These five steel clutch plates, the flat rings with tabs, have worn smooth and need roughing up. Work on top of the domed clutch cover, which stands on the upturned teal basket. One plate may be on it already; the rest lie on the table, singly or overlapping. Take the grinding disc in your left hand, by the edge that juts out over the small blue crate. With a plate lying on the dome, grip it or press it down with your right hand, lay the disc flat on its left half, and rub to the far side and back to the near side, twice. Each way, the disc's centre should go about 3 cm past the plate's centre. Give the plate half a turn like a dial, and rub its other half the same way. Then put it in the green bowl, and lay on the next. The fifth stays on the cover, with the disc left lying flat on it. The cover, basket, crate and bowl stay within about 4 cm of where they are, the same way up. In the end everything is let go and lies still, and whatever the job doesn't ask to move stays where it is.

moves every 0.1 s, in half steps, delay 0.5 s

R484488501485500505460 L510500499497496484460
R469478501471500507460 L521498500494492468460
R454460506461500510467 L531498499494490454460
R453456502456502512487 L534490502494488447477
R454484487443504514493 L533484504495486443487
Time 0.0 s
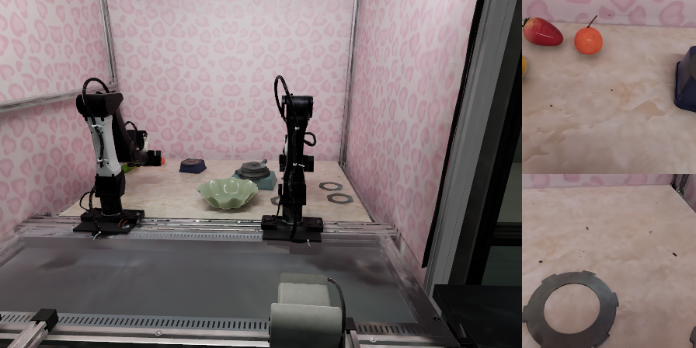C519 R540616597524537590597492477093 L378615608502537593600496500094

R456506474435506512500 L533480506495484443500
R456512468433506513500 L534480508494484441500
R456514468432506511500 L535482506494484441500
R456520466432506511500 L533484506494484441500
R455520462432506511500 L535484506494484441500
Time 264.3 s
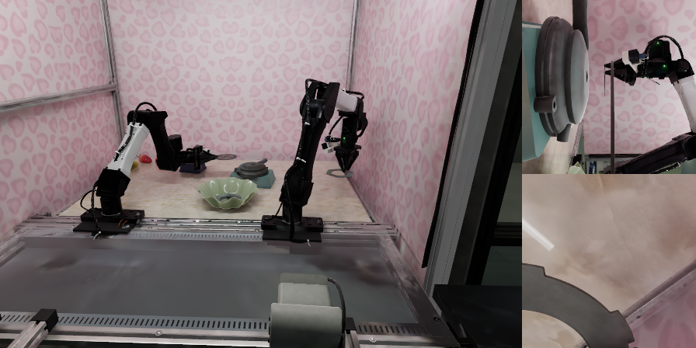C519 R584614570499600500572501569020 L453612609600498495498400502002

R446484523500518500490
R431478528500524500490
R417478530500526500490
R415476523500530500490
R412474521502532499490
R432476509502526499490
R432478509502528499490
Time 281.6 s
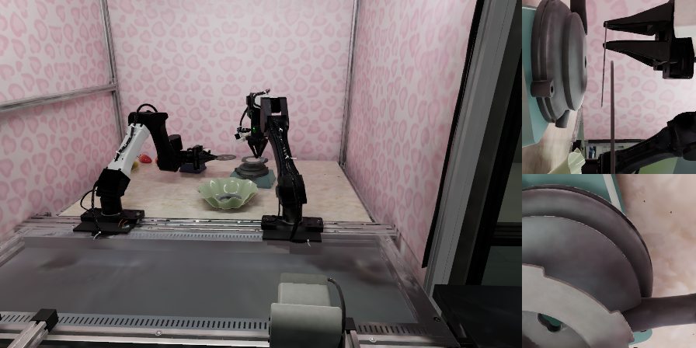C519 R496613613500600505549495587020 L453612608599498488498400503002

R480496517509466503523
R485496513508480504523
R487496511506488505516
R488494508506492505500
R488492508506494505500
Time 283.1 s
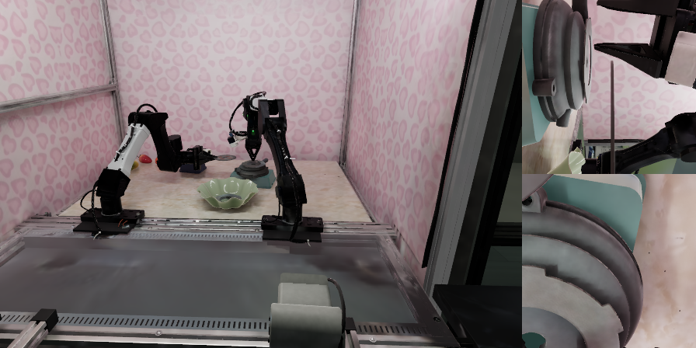C519 R491615617497600509512491599041 L453612607599498488498400503002

R501452502503678529500
R499450504505678528500
R499450504505678528500
R501452504504678526500
R501452504502678527500
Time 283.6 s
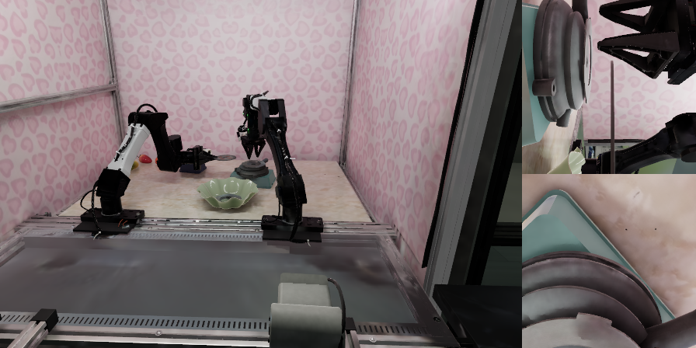C519 R491615617497600509585498552041 L453612607599498488498400503002

R501454504502678527500
R502454506504678526500
R501454477498640515500
R502454453496598508500
R501454437494564502500
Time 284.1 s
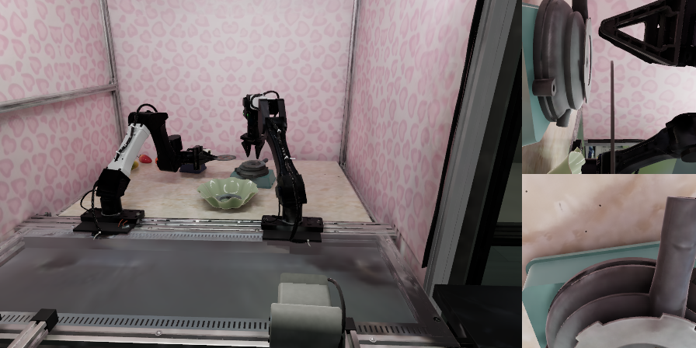C519 R490614617496599509583508444041 L453612607599498488498400503002

R502452441496542499500
R505456461499530498500
R507464468499524498500
R509470468499520498500
R508470466499516496500
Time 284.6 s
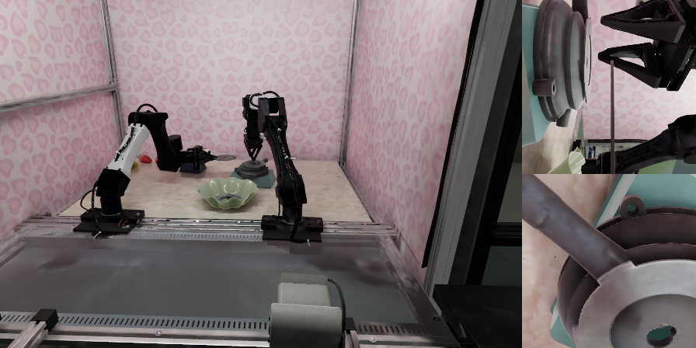C519 R490614613497600505524506403041 L453612607599498488498400503002

R507464470501514497500
R505462477501512497500
R509464474501512497500
R509468474499512498500
R509468474501512497500
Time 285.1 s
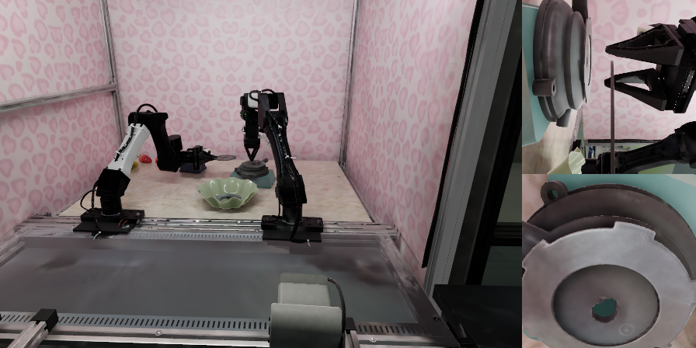C519 R490613605498600500510501400041 L453612607599498488498400503002

R507466481504510499500
R508466485504508499500
R508466491506506498500
R508468493504506499500
R508468493504506499500
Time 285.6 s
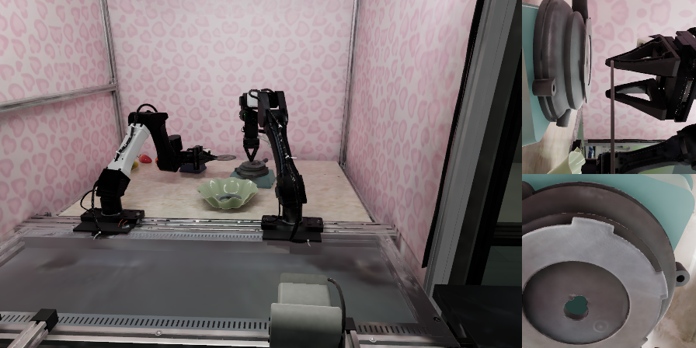C519 R490612602499600498506498400041 L453612607599498488498400503002

R508468493506506498500
R507470496506504498500
R506476498506504498500
R506490498
R504502501
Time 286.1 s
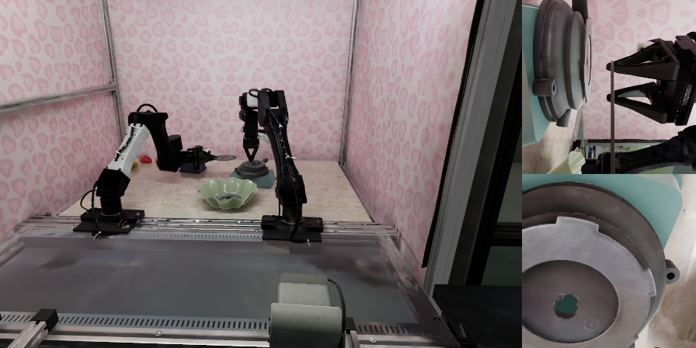C519 R490612600500600497504497400041 L453612607599498488498400503002

R503506503
R501506504
R501506502
R499504503
R499504503
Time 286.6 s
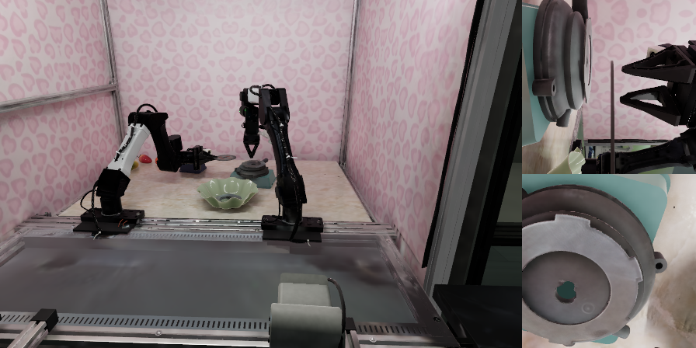C519 R490607599499600499501499400041 L453612607599498488498400503002

R499504503
R499504503
R499504503
R499504503
R499504503
R500506500
R500506500
R500508500
R500508500
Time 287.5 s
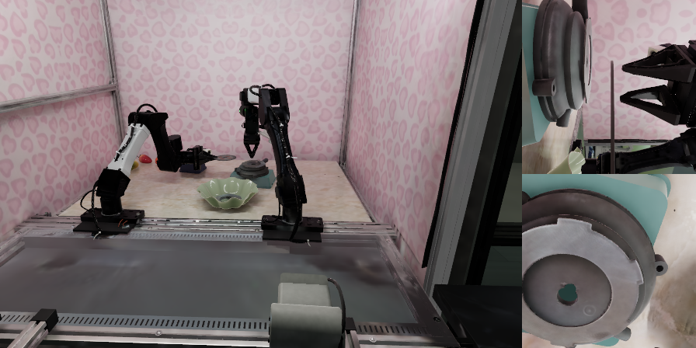C519 R491607600500600500501500400041 L453612607599498488498400503002

R500508500
R500506500
hold
hold
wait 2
R501506497
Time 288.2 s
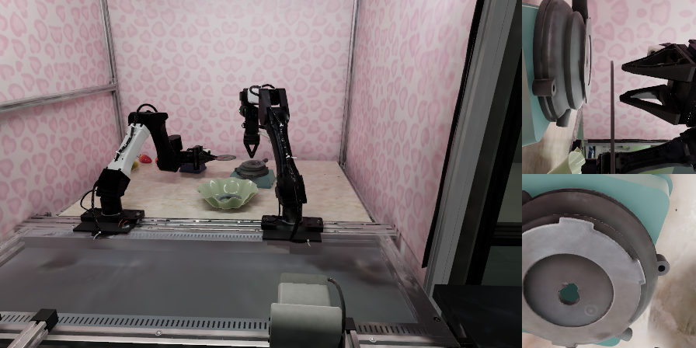C519 R490608600500600500501500400041 L453612607599498488498400503002

R500512494503502501500
R501516491504504501500
R503514491507506502500
R499494498516508503500
R499480503520508504500
R499476503522510504500
R501480502520510504500
R503486501518510503500
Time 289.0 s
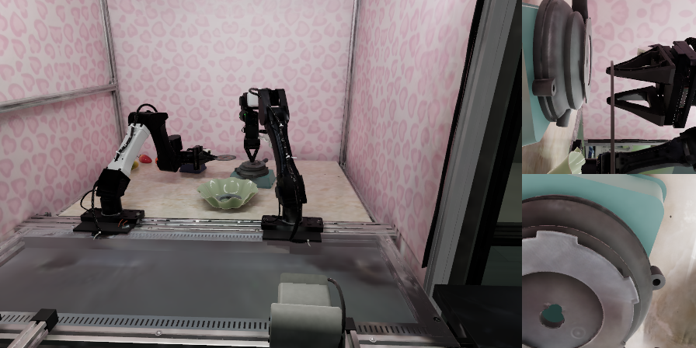C519 R491613598502600496501496400041 L453612607599498488498400503002

R503488501518510503500
R501484504518508503500
R499484504516506503500
R499482509516504503500
R499488509513504502500
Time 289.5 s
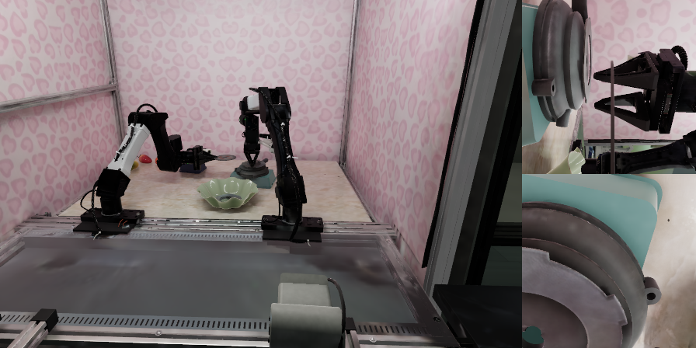C519 R491617596502600499498499400041 L453612607599498488498400503002

R500494506511504503500
R501498504509502501500
R500500500500500500500
hold
hold
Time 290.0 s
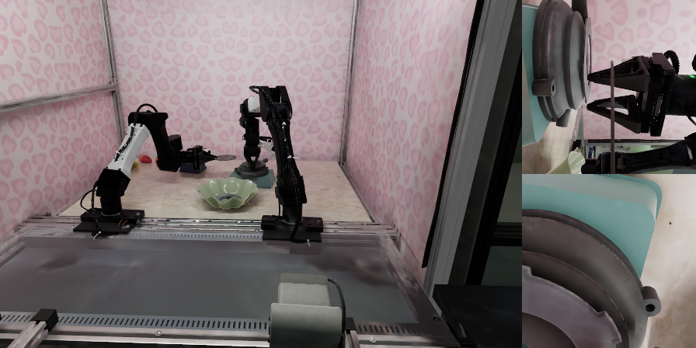C519 R492619595502600502495502400041 L453612607599498488498400503002

hold
R501504502
R501508502
R501510502503500501492
R499514503503500501492
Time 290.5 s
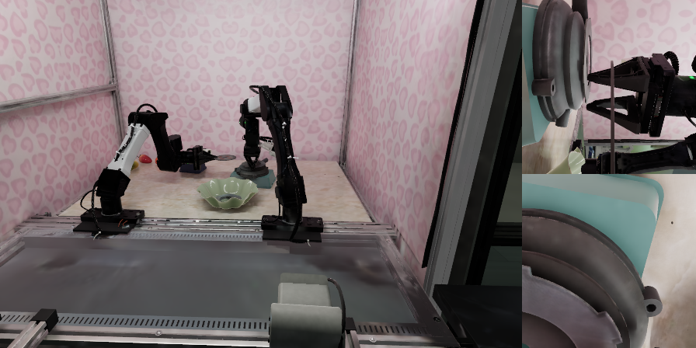C519 R492619595501600503495503400041 L453612607599498488498400503002

R500514500500500500488
R501516496498500501492
R502516493498500501479
R501516491497500499483
R502516487496500499490
R502516487496500499490
R502516487496500499490
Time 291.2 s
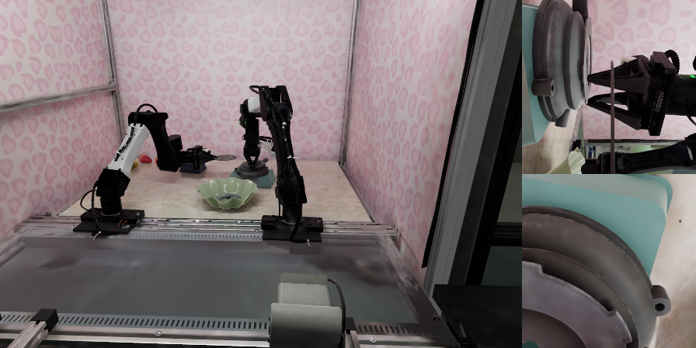C519 R491619597501600505495505400029 L453612607599498488498400503002

R502496487492500500490
R502474487489500499490
R502474487490500501490
R501476491494500502490
R501484491
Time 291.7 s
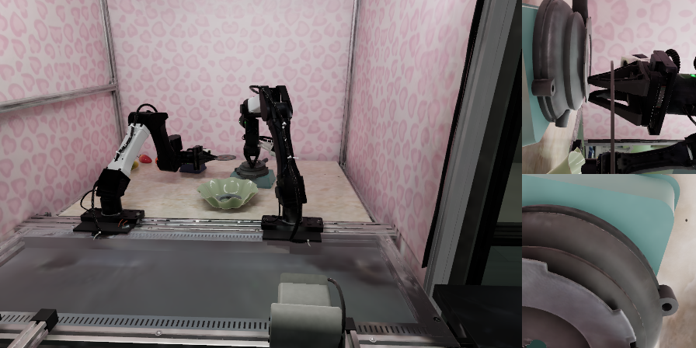C519 R491619597501600506495506400020 L453612607599498488498400503002

R501486496
R499486498
R500486500
R499486503
R499486503
R499486504
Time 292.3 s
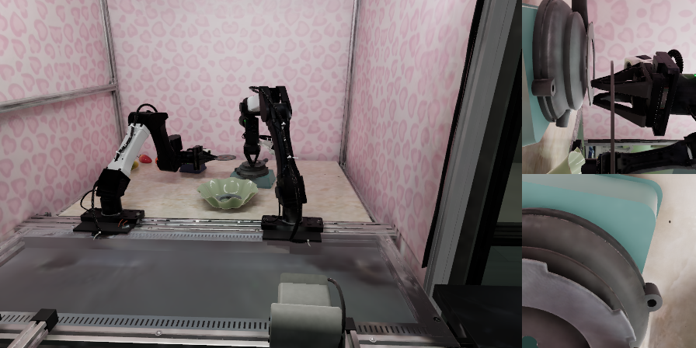C519 R492618596502600501495501400020 L453612607599498488498400503002

R499488504
R501490504
R501492502
R501492502
R500492500
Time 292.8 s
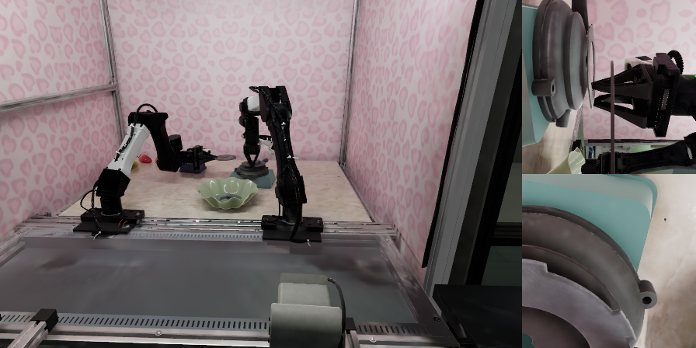C519 R491617595501600500495500400020 L453612607599498488498400503002

R500492500
R500494500
R500496500
hold
hold
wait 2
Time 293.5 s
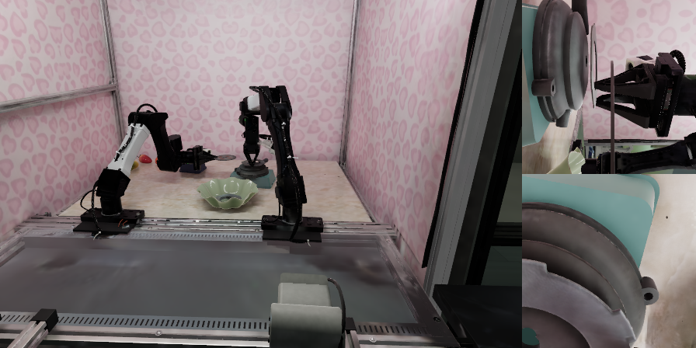C519 R491616595501600501495501400020 L453612607599498488498400503002

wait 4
R503498501504496499490
R503494501510490499490
R509486501508474500490
R514480506508460500490
R518484509506450498490
R519492509504444499490
R519498509502440499490
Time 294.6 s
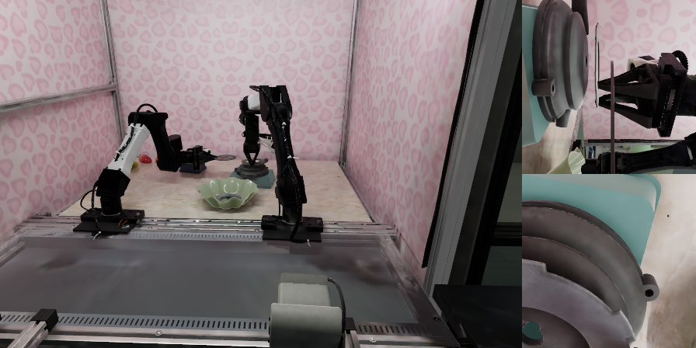C519 R491616595500600502496502400020 L453612607599498488498400503002

R519500507500438500490
R515500508500438500490
R513500508501436502490
R512500511501436502490
R510500512499436503490
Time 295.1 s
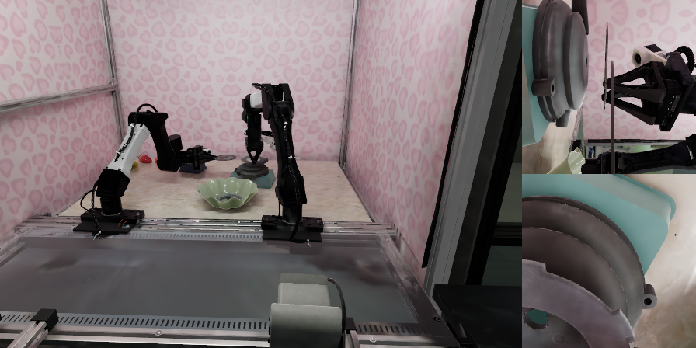C519 R493613596499600505520505402020 L453612607599498488498400503002

R509498516499436503490
R506500519499436503490
R506508519498436501490
R505518517494438500490
R505526517491438499490
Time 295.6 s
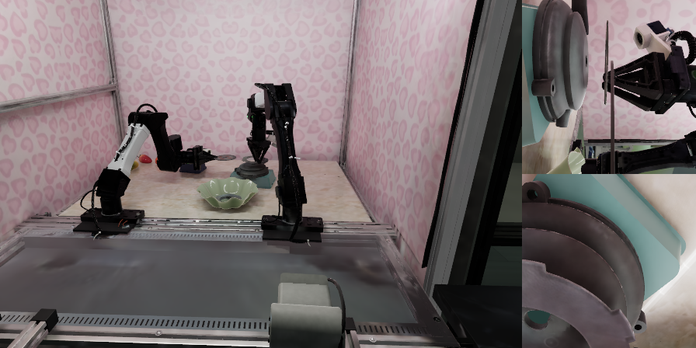C519 R497613597497600505553506415020 L453612607599498488498400503002

R504526520492438500490
R504528520494436500490
R503532518494436500490
R502536518494436500490
R502540518492436500490
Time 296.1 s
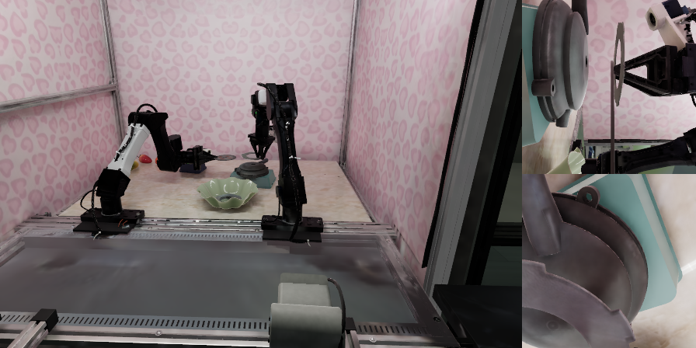C519 R499610600495600506580508440020 L453612607599498488498400503002

R499540517492450502490
R497540511492462502490
R495542506492476502490
R495544504494486502490
R497548497494492500490
